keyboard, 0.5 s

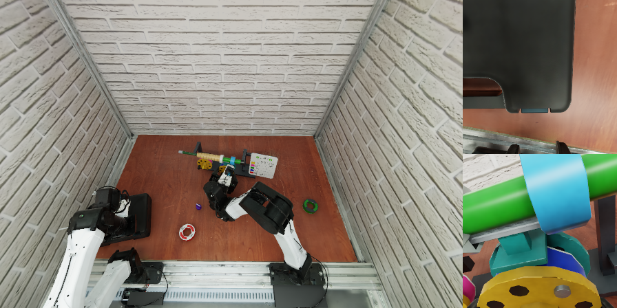R -26 774 512, 18 16 97, 93 29 -22, 76. L -381 753 242, -4 98 21, 98 0 21, 26. Camera 881, 0 78 63, 100 0 0

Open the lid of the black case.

R> s12 x7 L> z67
